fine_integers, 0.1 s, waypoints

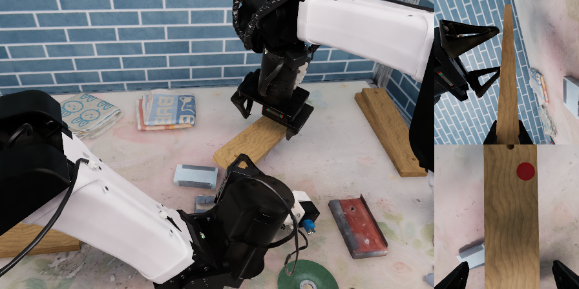R 408 -119 146, 27 -3 -96, -56 -82 -13, 87. L 293 -61 148, 99 -9 -12, -9 28 -96, 18. Camera -124 1 561, 75 -4 -66, -3 -100 3
40797,-11891,14574,-29170,9205,-4189,8683,29273,-6128,14847,-10261,14888,-10272,1805

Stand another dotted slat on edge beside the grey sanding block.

40769,-11987,14528,-29196,9203,-4180,8784,29356,-6281,16068,-10671,14388,-10785,0
